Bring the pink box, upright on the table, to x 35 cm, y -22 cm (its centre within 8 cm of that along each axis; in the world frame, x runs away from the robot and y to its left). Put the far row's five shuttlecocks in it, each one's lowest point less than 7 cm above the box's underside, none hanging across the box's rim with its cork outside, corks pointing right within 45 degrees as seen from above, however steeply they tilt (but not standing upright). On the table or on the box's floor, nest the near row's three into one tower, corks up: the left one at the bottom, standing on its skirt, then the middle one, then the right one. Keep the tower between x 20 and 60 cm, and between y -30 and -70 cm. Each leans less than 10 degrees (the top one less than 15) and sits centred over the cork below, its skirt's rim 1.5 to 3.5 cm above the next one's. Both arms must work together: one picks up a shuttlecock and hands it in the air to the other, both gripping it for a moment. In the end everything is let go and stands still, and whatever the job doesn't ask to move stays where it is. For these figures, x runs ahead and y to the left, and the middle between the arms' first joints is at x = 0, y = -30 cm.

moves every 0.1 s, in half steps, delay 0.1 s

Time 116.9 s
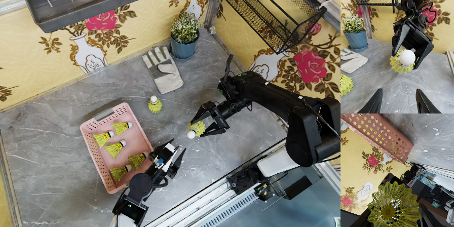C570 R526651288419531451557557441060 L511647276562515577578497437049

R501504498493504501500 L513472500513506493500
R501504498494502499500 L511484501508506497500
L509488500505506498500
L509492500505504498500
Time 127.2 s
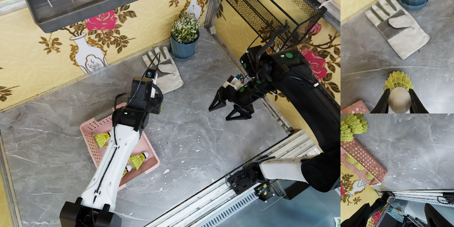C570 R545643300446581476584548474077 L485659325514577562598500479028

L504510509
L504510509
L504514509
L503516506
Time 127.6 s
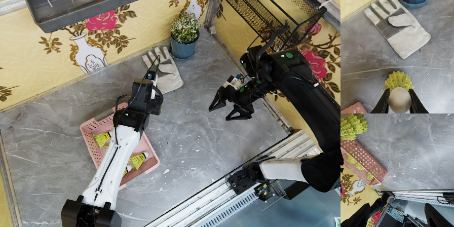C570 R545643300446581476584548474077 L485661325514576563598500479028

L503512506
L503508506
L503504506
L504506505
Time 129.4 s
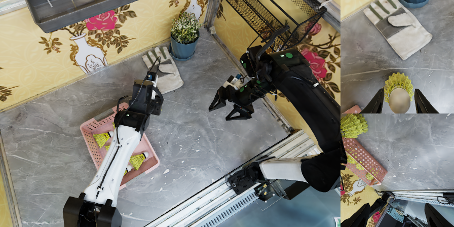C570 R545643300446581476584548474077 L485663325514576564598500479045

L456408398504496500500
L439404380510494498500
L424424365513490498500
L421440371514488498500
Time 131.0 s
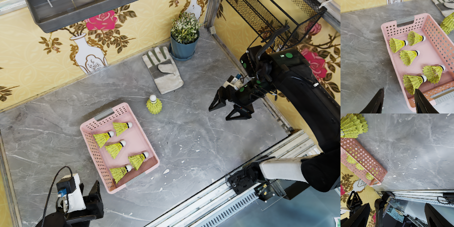C570 R545643300446581476584548474077 L438646241483565574597499523045

L453518378490458497500
L469524405488466496500
L492522442488484496500
L505516469492496498500
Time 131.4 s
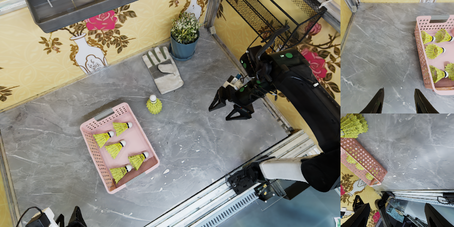C570 R545643300446581476584548474077 L428646224464565567588499547045

L509510482494502499500
L507506488
L506502489
L505500491
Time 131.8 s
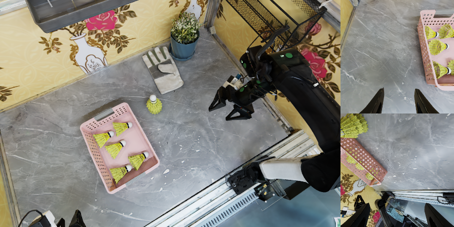C570 R545643300446581476584548474077 L429647222464567565587499549045

L504500493
L505500496
hold
hold
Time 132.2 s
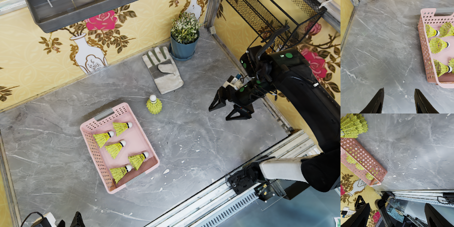C570 R545643300446581476584548474077 L429648221464568564588500548045

hold
hold
hold
hold
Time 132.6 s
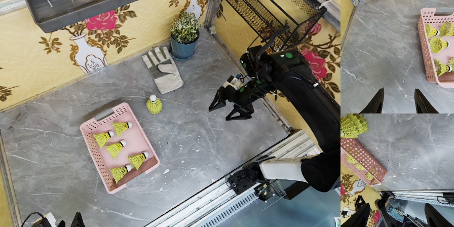C570 R545643300446581476584548474077 L429648221464568564588500548045

hold
hold
hold
hold
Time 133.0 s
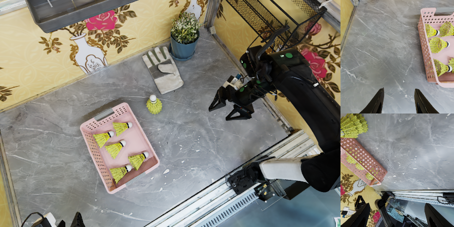C570 R545643300446581476584548474077 L429648221464568564588500548045

hold
hold
hold
hold
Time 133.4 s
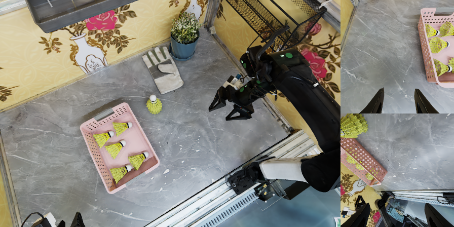C570 R545643300446581476584548474077 L429648221464568564588500548045

done
